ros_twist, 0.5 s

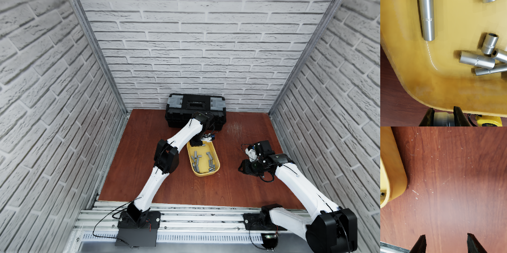R 222 -223 117, 24 29 -93, -4 -95 -31, 42. L 396 50 98, 11 21 -97, -98 -15 -15, 22. Camera -113 66 891, 63 0 -78, 1 -100 1

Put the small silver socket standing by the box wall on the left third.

right_twist: {linear: {x: -0.012, y: 0.130, z: -0.002}, angular: {x: 0.18, y: -0.21, z: -0.17}}
right_gripper: {position: 0.042}
left_twist: {linear: {x: -0.117, y: 0.229, z: 0.007}, angular: {x: -0.02, y: 0.09, z: 1.01}}
left_gripper: {position: 0.017}
